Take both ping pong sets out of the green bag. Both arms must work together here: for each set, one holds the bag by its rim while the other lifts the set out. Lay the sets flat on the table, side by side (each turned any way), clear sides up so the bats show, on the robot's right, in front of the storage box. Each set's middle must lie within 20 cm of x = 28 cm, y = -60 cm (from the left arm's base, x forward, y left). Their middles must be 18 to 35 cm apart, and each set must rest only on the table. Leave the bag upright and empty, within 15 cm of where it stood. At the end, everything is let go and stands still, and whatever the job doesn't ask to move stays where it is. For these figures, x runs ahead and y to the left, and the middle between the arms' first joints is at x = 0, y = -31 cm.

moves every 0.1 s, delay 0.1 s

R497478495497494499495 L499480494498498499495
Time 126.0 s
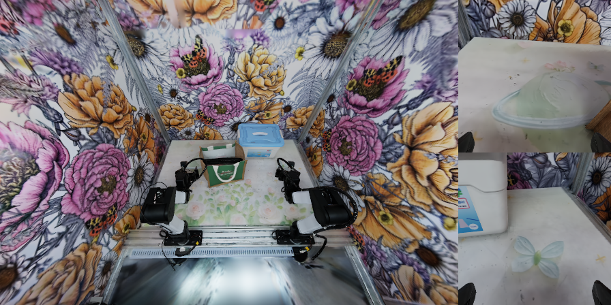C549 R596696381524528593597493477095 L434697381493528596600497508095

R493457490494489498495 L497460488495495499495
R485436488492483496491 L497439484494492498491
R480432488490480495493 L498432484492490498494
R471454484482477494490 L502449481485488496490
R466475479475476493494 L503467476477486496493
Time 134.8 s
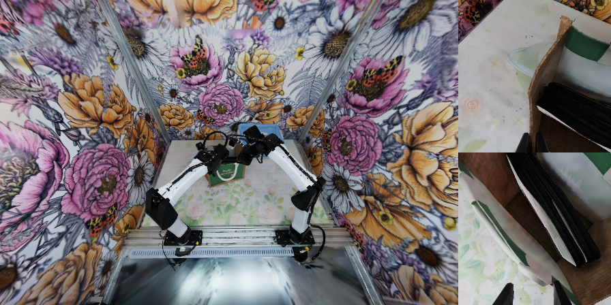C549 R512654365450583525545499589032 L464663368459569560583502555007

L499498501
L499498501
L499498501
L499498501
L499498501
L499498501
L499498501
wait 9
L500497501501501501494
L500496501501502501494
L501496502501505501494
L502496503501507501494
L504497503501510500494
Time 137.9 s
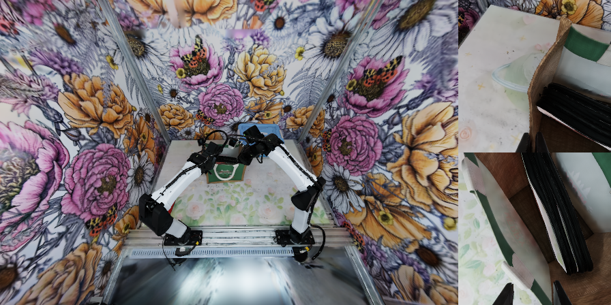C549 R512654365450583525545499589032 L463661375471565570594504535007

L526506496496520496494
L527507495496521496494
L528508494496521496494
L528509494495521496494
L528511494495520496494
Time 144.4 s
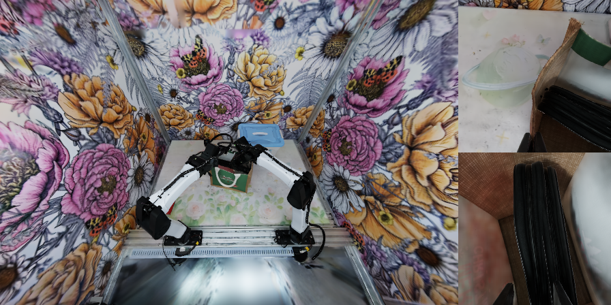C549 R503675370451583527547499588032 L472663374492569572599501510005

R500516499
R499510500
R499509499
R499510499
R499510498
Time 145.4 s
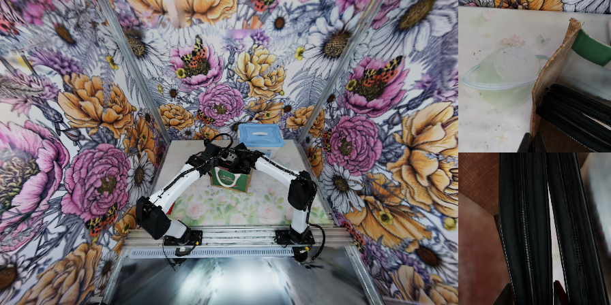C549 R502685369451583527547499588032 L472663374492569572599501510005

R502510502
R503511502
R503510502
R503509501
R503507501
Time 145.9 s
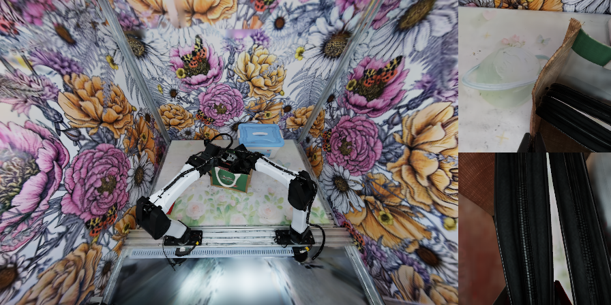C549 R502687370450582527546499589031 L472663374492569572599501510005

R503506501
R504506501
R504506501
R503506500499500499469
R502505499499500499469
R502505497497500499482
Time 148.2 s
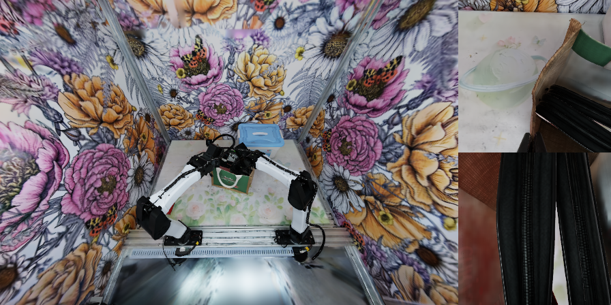C549 R503684368452585523546502589015 L475662373493568573600503507005

R508430504510501511490 L502487497501496506496
R509423503512501512490 L502487497501496506496
R506428503512500512490 L497490498501495505496
R505424502513500513490 L495491497501494505496
R505421501514499514490 L495492497500494506496
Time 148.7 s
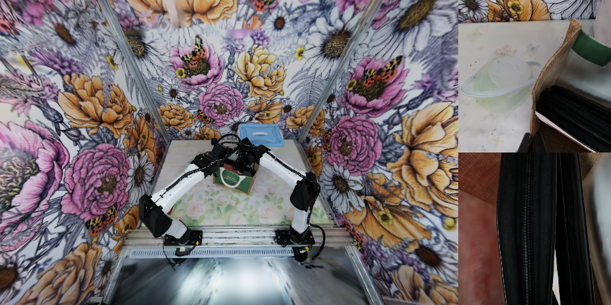C549 R507675367452585522548505587016 L480657372492565576600507504005

R503429500513499513490 L494494497499494505496
R506425499513499513490 L494494497500494505496
R507420498514499514490 L494495496500494506496
R505426498514498513490 L492497497499494506496
R506421497515498514490 L492497497499493507496
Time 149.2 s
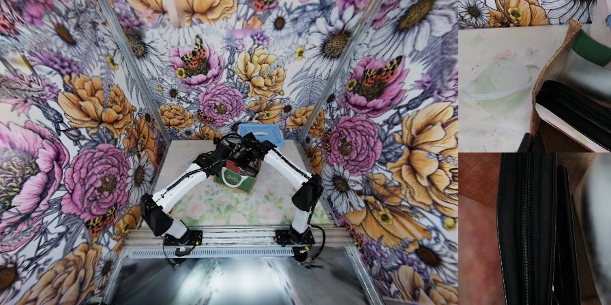C549 R510666368449583523550506587016 L483654371491563577600509504005

R503429497515498513490 L489502498498493506496
R505424495515498513490 L491501496498493508496
R507418494515498513490 L490502496498494508496
R506423495515498513490 L489503497498494508496
R506420495515498514490 L488505497497494509496
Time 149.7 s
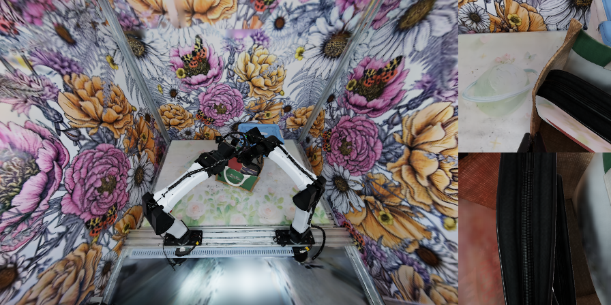C549 R514656367448582525551506586016 L486651371491561579600508505005

R506423494514497514490 L487509496496494511496
R509420493514498514490 L489508496495495510496
R510421493515498515490 L486509496495495510496
R509426493515497515490 L483512496494495510496
R511430491516497516490 L482514495494495510496
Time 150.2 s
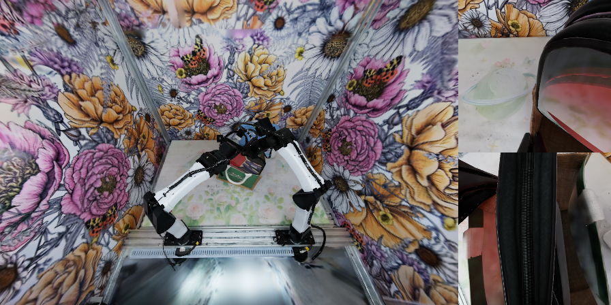C549 R518638366442576530552506585016 L487649371490559580599509507005

R513432490516497517490 L483513495494495509496
R514434490518498519490 L484512496494495508496
R517430489521499521490 L486509496495496506496
R523427487523501520490 L488503497498497503496
R526426487523502520490 L491498498
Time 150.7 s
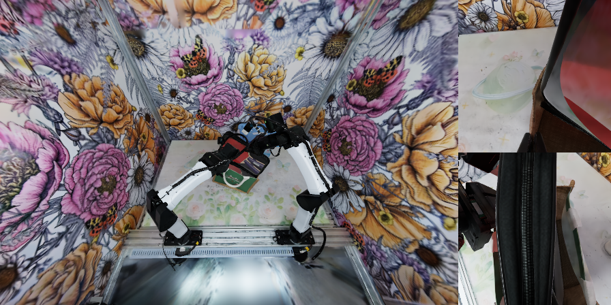C549 R522628363432566531550511586016 L485653371484562577598516508005

R527434489521504516490 L492497498
R525445492520504514490 L493497498
R519451495519503512490 L497496498
R509455498519500511490 L501496497
R506452500521500511490 L504497497
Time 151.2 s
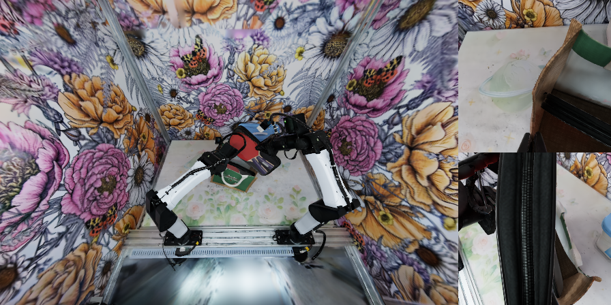C549 R533619358429559538555513583016 L482653371479561576598518512005

R506454498521500510490 L505499498
R508453498521500510490 L507500498499503499496
R508451498523501510490 L507501498499503499496
R507451498523500510490 L506501499
R506453499522500509490 L506501499
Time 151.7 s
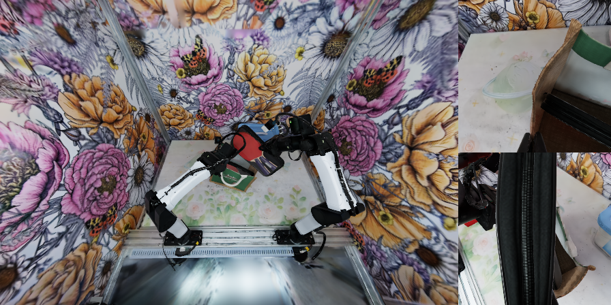C549 R537619357429558540557515581016 L481652371478560577597519513005

R506452501523500510490 L506501499
R504454501522500509490 L505501499
R502455501522499508490 L505501499
R499453502523498508490 L505501499
R498454502523498508490 L504502499
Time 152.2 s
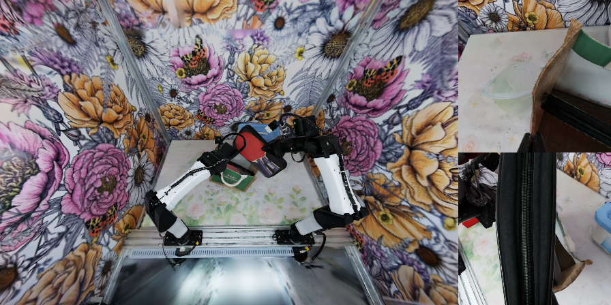C549 R539618356429557541559515579016 L481652371479560577597519512005

R498455502523498508490 L504502499
R498455503523498508490 L504502499
R498457504522498507490 L503502499
R497463508519499506490 L503502499
R496473512515499505490 L503502499
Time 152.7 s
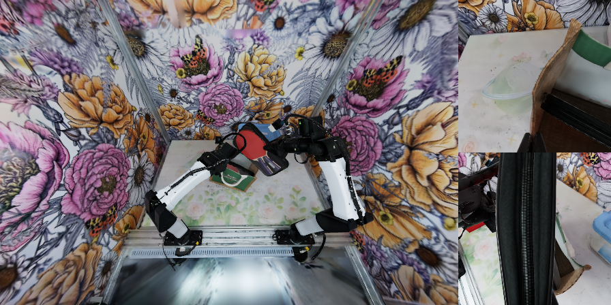C549 R540613353427551545557512581016 L481652371479560577597519512005

R496479515513500503490 L503502499
R496483514511500503490 L502502499
R497486512509501502490 L502502499
R498489509507501501490
R499493507505501501490
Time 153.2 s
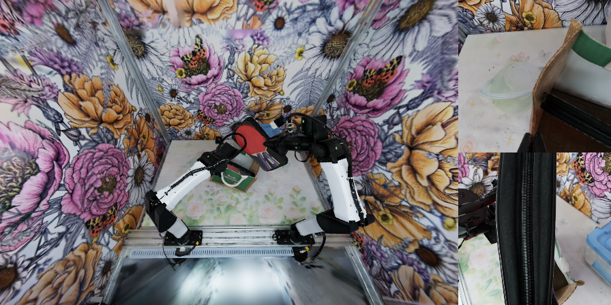C549 R539608355425545548557506582016 L482652371480561577598518511005

R499497505
R500500503
R500503502
R501504501
R501505501
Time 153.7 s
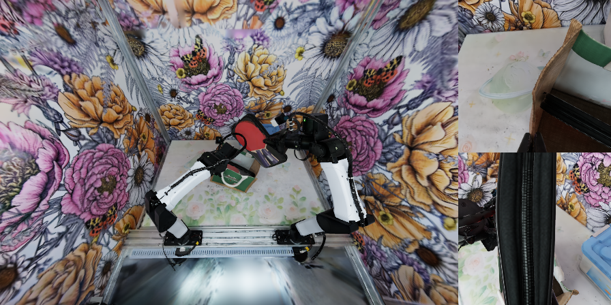C549 R539606356424541551557503582016 L482652371481561577598518510005

R501505501
R501505500
R500503500
hold
hold
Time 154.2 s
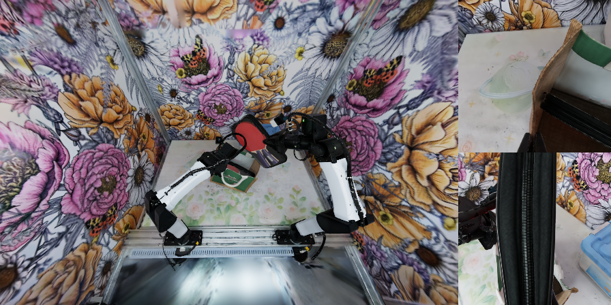C549 R539607357425542551557503582016 L482652371481561577598518510005

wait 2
R512502498496505505490 L498501501
R524506498493511509490 L498502501499500499496
R532511497490515513490 L495504502
R533510496491517516490 L493505503499500498496
R527510496492516519490 L490508504498500497496
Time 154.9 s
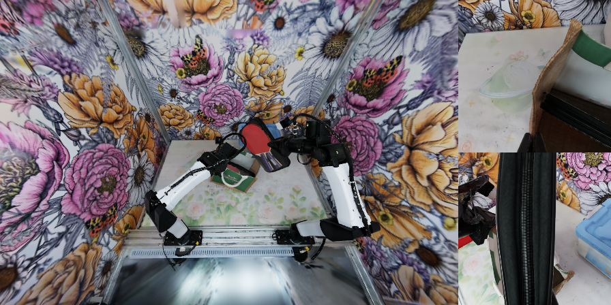C549 R547613357430544556567514573016 L482652370481562577598517510005

R523513498492516520490 L488510505499500496496
R521516502492516520490 L486510506499500496496
R521518504493516520490 L486510507499500496496
R521521506493517520490 L486510508499500496496
R521523505493517519490 L486511508500501496496
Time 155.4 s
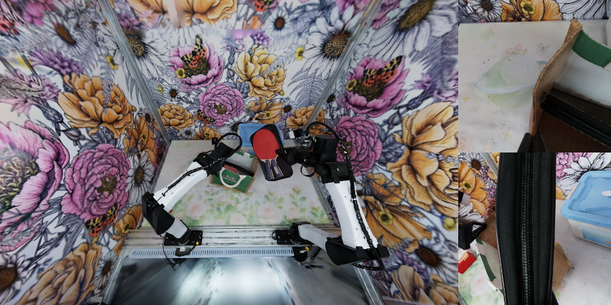C549 R558625356437539567578537551016 L479656371484565574599512511005

R520523506494517519490 L486511508500501496496
R521524507494518518490 L486511508500501496496
R516513508497513514490 L490507508
R516514509497514513490 L490507508501501498496
R517517510497514513490 L490507507501501498496
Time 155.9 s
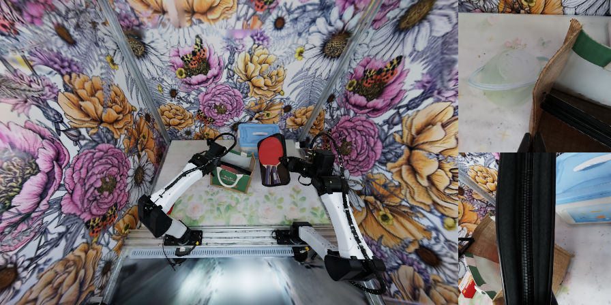C549 R566638357445537575577557529016 L475659373488568572599506511005

R515516507498513511490 L491507506
R516521508496514512490 L491506507501501499496
R517522510497515512490 L492506507501501499496
R516519510498514511490 L492506506
R517523511497514511490 L493505506
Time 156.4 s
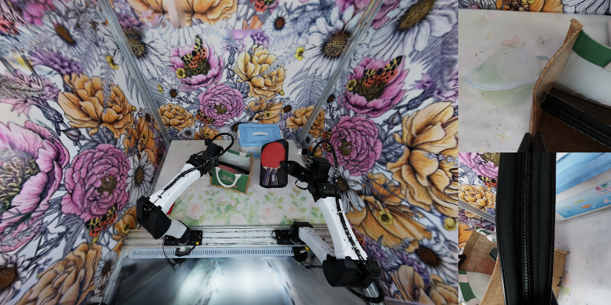C549 R571651359452538579572569511016 L473661373491569572599502511005

R517524512497514511490 L494504505501500500496
R516523512498514511490 L494504505
R516525512498514511490 L494504505
R515525514499514511490 L494504505
R516527516499515511490 L495503504
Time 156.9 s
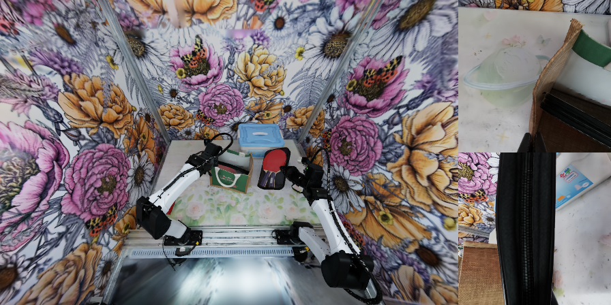C549 R576666361460541582563577492016 L472662374491569572599502510005

R516529518499515510490 L495503504
R516531520498514510490 L495503504
R514527519499513509490 L495503504
R513526521501512508490 L495502504
R511525522502512507490 L496501503
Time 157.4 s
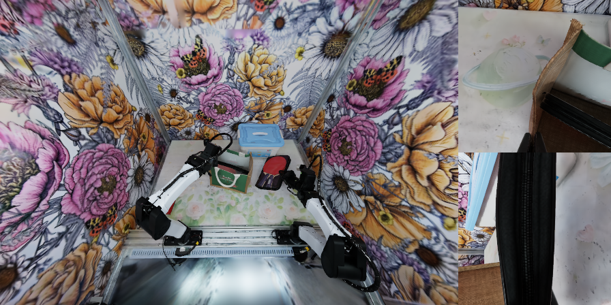C549 R580683365468546583552582475016 L472662374492569572600501510005

R509516520504510506490 L497501503
R507516521504509505490 L497501502
R506516524505508505490 L497501502
R504515521506505503490 L497500501
R502514513506503502490 L497500501
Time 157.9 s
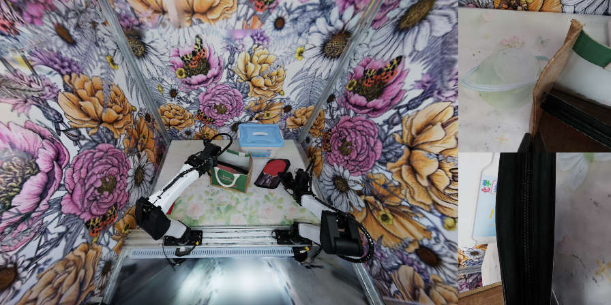C549 R583697371474548584543583466016 L471663374493569572600501509005

R500505508507502501490 L498500501
R500507505505502501490 L498500501
R501506503503502501518 L498500501
R501507501502501500518 L498500501
R505514498499501497525 L498500501
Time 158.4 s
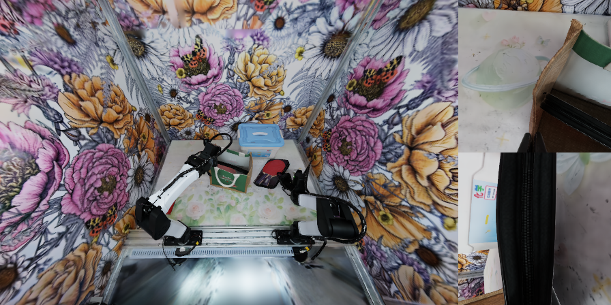C549 R583700374475543587541586470025 L471663374493569572600501509005

R509526493496501494511 L498500501
R514535488491501490510 L498500501
R517539484488501487505 L498500501
R520531482488500486500 L498500501
R521527480487500486500 L498500501
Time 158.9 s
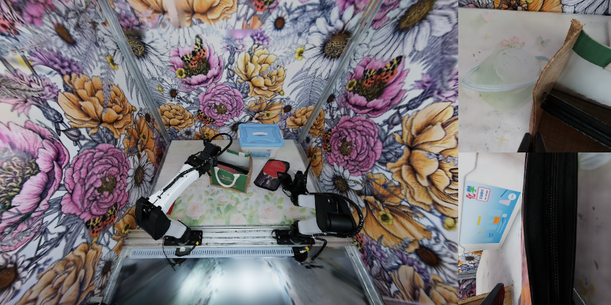C549 R586704373477544587547583470047 L471663374493569572600501509005

R520524478486500487500 L498500501
R513519482489500491500 L498500501
R510517484490500493500 L498500501
R509517485491500495500 L498500501
R510514485491500495500
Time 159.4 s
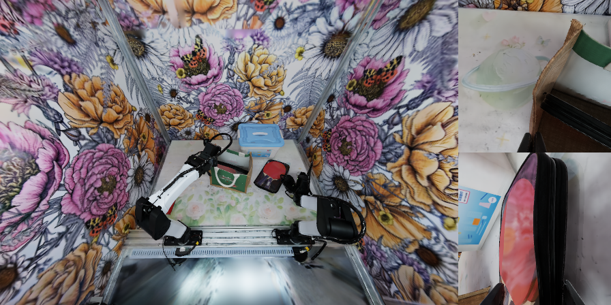C549 R592706370484551584555576465047 L471663374492569572600501510005

R509515485491500496500
R508519483489499497500
R507521483488499498500
R505520483488499499500
R502519486489499499500
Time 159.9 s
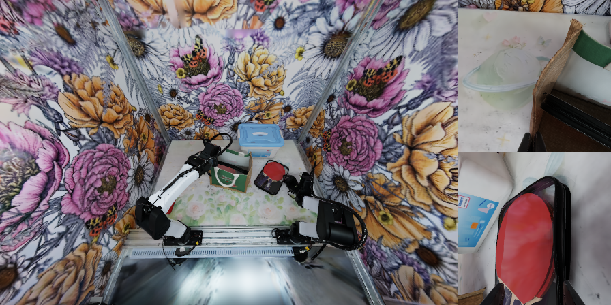C549 R596705368486552584558573464047 L471663375492569572600501510005

R500518488490499500500
R500518489491500500500
R500517490491500500500
R500517490491500500500
R500516490491500500500
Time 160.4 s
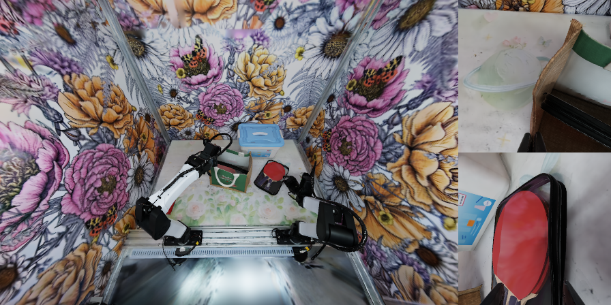C549 R596706367486554583559572464047 L471663375492569572599502510005

R500513492493501501500
R500510494495501501500
R501507497497501500500
R501504498
R501503499
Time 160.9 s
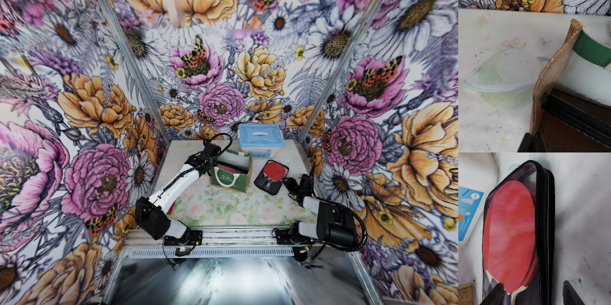C549 R595709365485558580559570460047 L471663375492569572599502510005

hold
hold
hold
hold
hold
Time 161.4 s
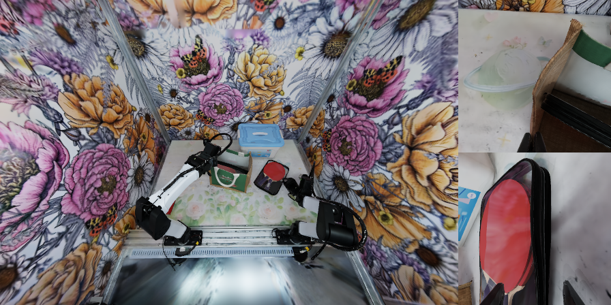C549 R596710365486559579559570459047 L471663375491569572599502510005

R497477499501495498500
R495454499501491495500
R488435499503485491500
R480431496503481489500
R470449488497478489500
R464463484493476489500
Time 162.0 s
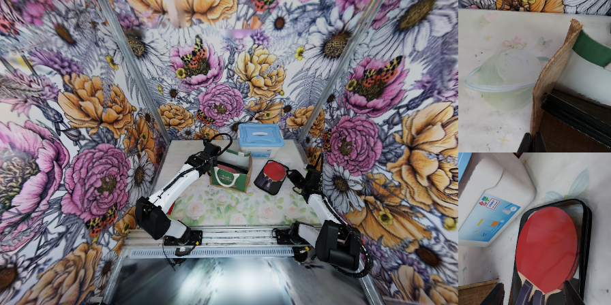C549 R595686368484553584570565472047 L471663375491569572599502510005

R460468485493475488500
R460466486495475488500
R459466487497475487500
R459467488498475487500
R459471490498475487505
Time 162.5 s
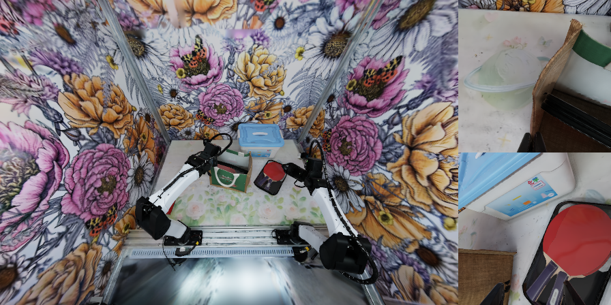C549 R582669366471557576585552494047 L471663375491569572599502510005

R460474491498476486505
R461476491499477486500
R461477492499477485500
R461478493500478485500
R460480494500478485500
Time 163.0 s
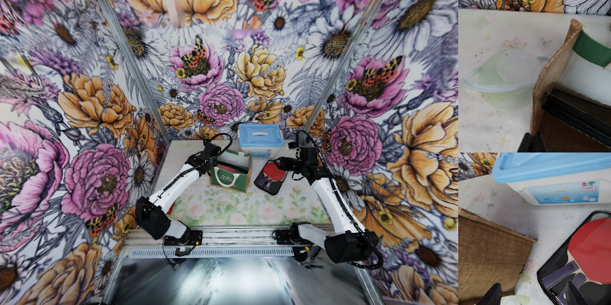C549 R566655366459562567590536522051 L471663375491569572599502510005

R460482493500478485500
R461484494500478485500
R473491493499485489500
R473493493499485489500
R469493493499484488500
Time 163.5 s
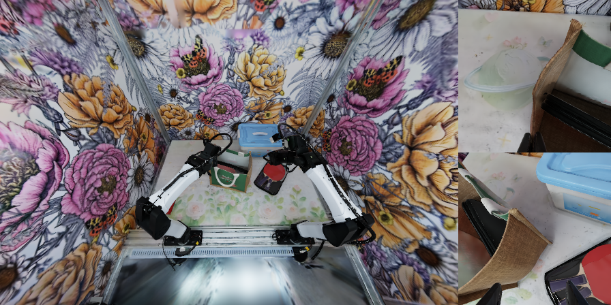C549 R551647367453567558586521546051 L471663375491569572599502510005

R473493495500486490500
R470494496500485490500
R469496495500484488500
R471496495500486490500
R467499496500485490500
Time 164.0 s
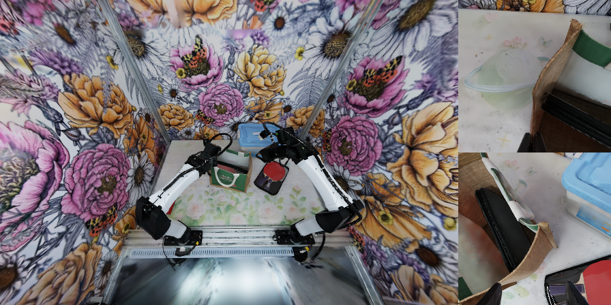C549 R539643368451571551578508563051 L471663375491569572599502510005

R467502495499484488500
R470500497499486490500
R466505497499485490505
R467510496499485489505
R467509496499486489500
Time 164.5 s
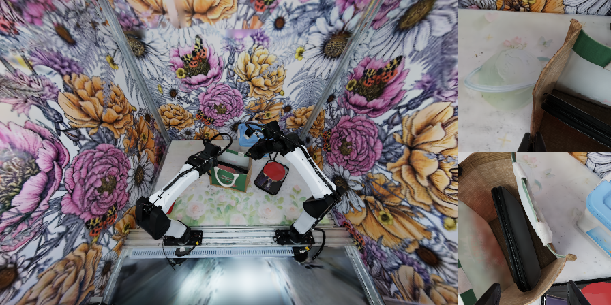C549 R526641370451576544565498576054 L471663375491569572599502510005

R465517497499486490500
R466523497498487490500
R465527499498487490500
R469534500499490492500
R476541499498493494500
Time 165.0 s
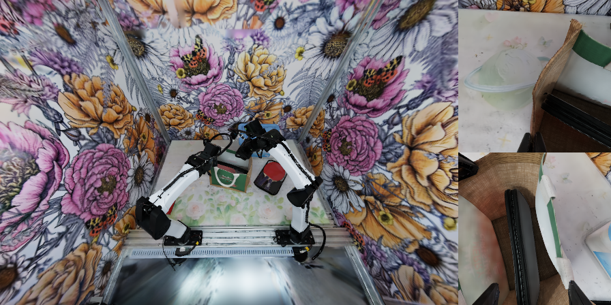C549 R512647373453580537551490585056 L471663375491569572599502510005

R484539498498496496500
R485531502
R484522503503498502500
R484519502503498503500
R486511499503498504500
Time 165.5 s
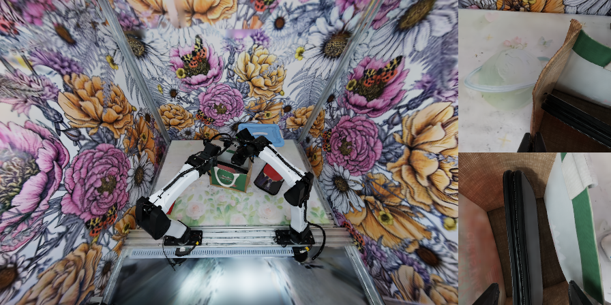C549 R507665374458585531547491588056 L471663375491569572599502510005

R488504498504499504500
R490500497503499504500
R492499495503499504500
R493497495502499504500
R494498494502499504500
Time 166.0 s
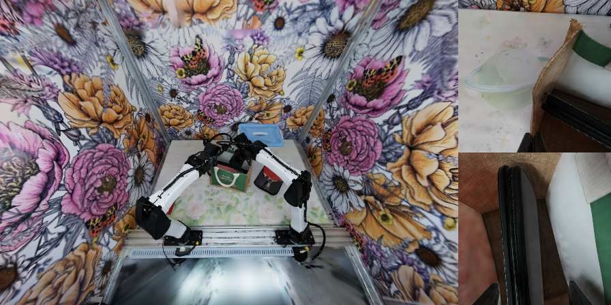C549 R505672375458585532546490588056 L471663375491569572599502510005

R494498494502500503500
R495499494501500503500
R495497494501500503500
R496494494501500503500
R496493493
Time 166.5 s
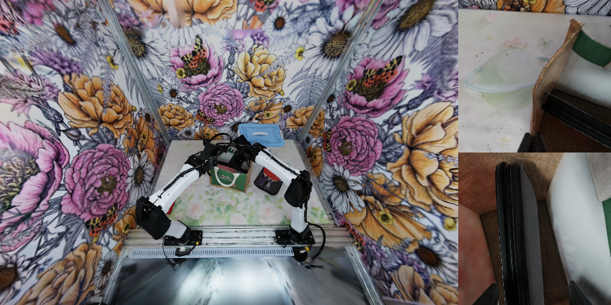C549 R504675376457584533546489588056 L471663375491569572599502511005

R497491493
R497491493
R497491493
R497491493
R498492493
R498494494
R499497496
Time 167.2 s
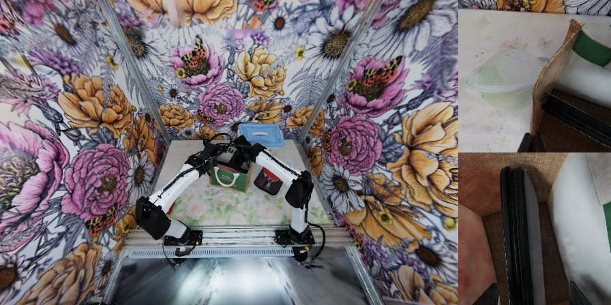C549 R503673375456583534546489588056 L471663375491568572599502511005

hold
R500503499
R500502500
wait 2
R498509498501499499500
R497518496502499499500
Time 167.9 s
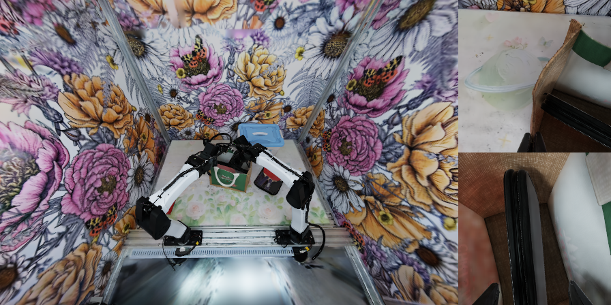C549 R503673374455583534547489588056 L471663375491568572599502511005

R497524496503499498500
R496522498504500499500
R496508504506500500500
R498504507506501502500
R499502509505501502500
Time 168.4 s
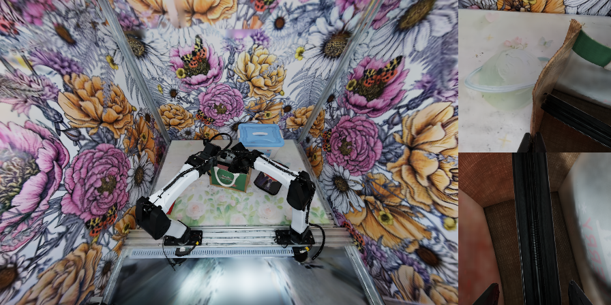C549 R503684371457584533545489589056 L471663375491568572599502511005

R500505507504501501500
R501504507503501501500
R501505506
R502505506
R503506506
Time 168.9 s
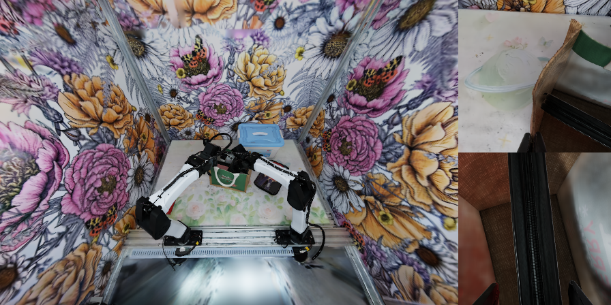C549 R502686372456583534545487588056 L471663375491568572599502511005

R503506507
R503507506
R502504506
R502503505502500500485
R502501505502500500485
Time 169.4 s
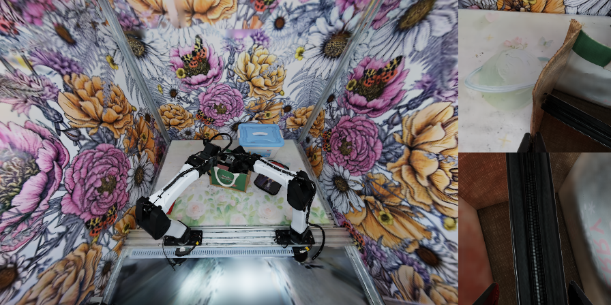C549 R502689372456583535545487588053 L471663375491568572599502511005

R502501505501500499491
R502500504
R502500504
R502500504
R502500504501500499460
R502500504501500499460
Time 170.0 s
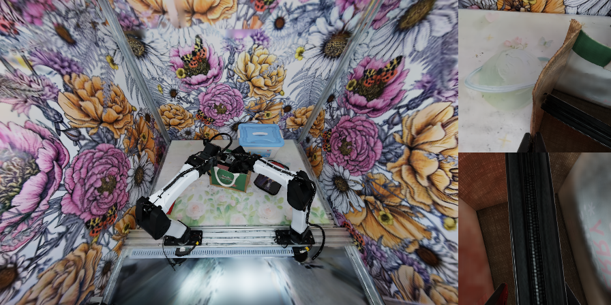C549 R502689372456582536545486588031 L471663375491568572599502511005

R501501501500500499481
R501501500499501500485
R501501499499501500486
R500501499499501500486
hold
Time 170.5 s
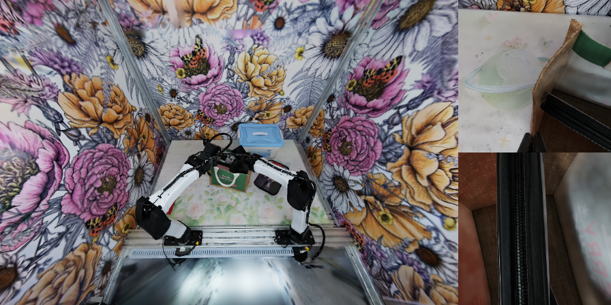C549 R502689373456582537545484588015 L471663375491568572599502511005

hold
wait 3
R500488497498500502490 L502498499
R499475494498500504490 L503497499
R501463492498500506490 L505494498501500502496
R501453492499499508490 L505491497501500503496
